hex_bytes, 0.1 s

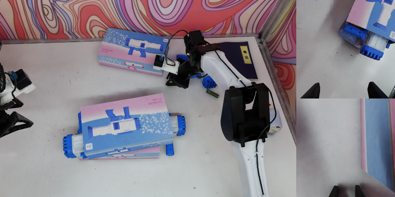R 93 780 516, -50 85 15, 22 -4 97, 22. L -311 560 265, 42 87 26, 59 -4 -81, 65. Camera 795, 1 87 49, 100 -2 0

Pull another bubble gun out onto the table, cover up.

80F7CF7AF7F97E782DC2F80682A8257DB7EB84345D
